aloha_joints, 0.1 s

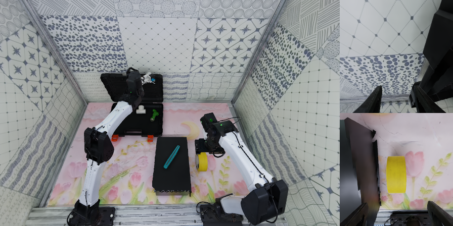R joints 14 78 73 -78 2 15, 242 -243 181, 12 0 -99, -1 -100 0, 79. L joints -24 135 132 3 -42 93, 650 150 352, 95 32 -2, -3 4 -100, 45. Camera -89 -39 894, 63 -3 -78, -3 -100 2
[-0.421, 2.349, 2.297, 0.059, -0.740, 1.624, 0.51, 0.250, 1.360, 1.281, -1.360, 0.035, 0.270, 0.91]

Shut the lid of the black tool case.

[-0.423, 2.322, 2.298, -0.075, -0.788, 1.551, 0.53, 0.250, 1.360, 1.281, -1.360, 0.035, 0.270, 0.92]
